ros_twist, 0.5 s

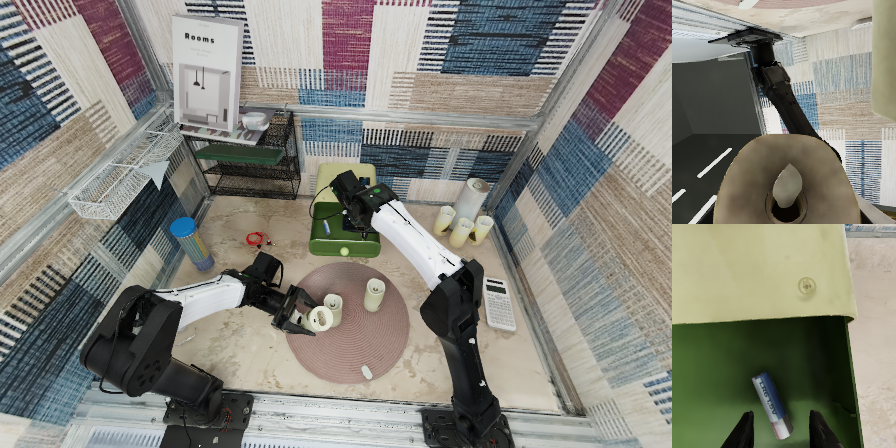R 452 -47 203, 57 -10 -82, -7 -99 8, 35. L 173 64 155, -30 -95 -12, 93 -32 17, 52. Camera -99 6 817, 66 3 -75, 7 -100 1

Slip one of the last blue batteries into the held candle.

right_twist: {linear: {x: 0.000, y: -0.001, z: 0.000}, angular: {x: 0.00, y: 0.00, z: 0.00}}
right_gripper: {position: 0.034}
left_twist: {linear: {x: 0.000, y: 0.000, z: 0.001}, angular: {x: 0.00, y: 0.00, z: 0.01}}
left_gripper: {position: 0.011}
